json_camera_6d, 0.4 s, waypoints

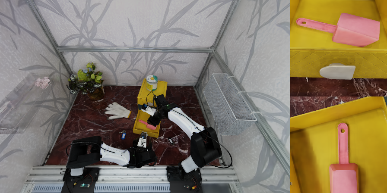R 40 153 858, -44 37 82, 46 -69 56, 66. L -7 292 841, 18 -36 92, 98 17 -13, 74. Camera 887, 1 -64 -77
{"right": {"position": [0.040, 0.153, 0.858], "rotation": [-0.773, -0.621, -0.131, 0.461, -0.690, 0.558], "gripper": 0.066}, "left": {"position": [-0.007, 0.292, 0.841], "rotation": [0.109, -0.919, -0.379, 0.978, 0.168, -0.126], "gripper": 0.074}}

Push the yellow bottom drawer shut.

{"right": {"position": [0.161, 0.168, 0.823], "rotation": [-0.815, -0.577, -0.049, 0.453, -0.689, 0.566], "gripper": 0.065}, "left": {"position": [0.004, 0.248, 0.878], "rotation": [0.105, -0.904, -0.415, 0.977, 0.173, -0.128], "gripper": 0.075}}
